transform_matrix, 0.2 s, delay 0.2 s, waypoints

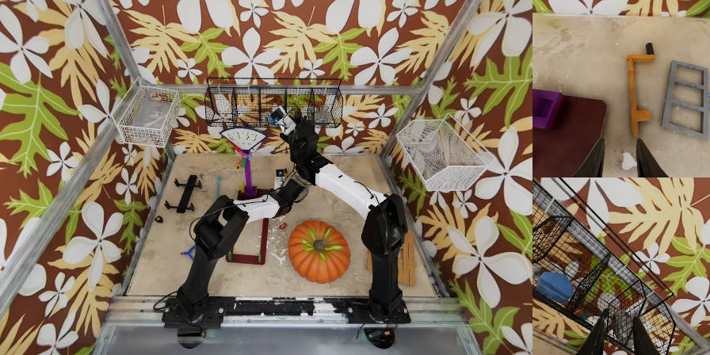R 552 -37 395, 100 0 6, -4 -71 70, 25. L 440 14 80, 76 6 -65, 7 -100 -1, 29. Camera -118 66 881, 63 0 -78, 0 -100 0
right matrix: -0.040 -0.041 0.998 0.552 0.704 -0.710 -0.001 -0.037 0.709 0.703 0.057 0.395; gripper: 0.025
left matrix: 0.645 0.066 0.761 0.440 0.035 -0.998 0.057 0.014 0.763 -0.011 -0.646 0.080; gripper: 0.029

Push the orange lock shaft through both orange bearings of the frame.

right matrix: -0.040 -0.040 0.998 0.556 0.699 -0.716 0.000 -0.037 0.714 0.697 0.057 0.389; gripper: 0.026
left matrix: 0.622 0.094 0.778 0.475 0.053 -0.995 0.079 -0.002 0.782 -0.007 -0.624 0.050; gripper: 0.028
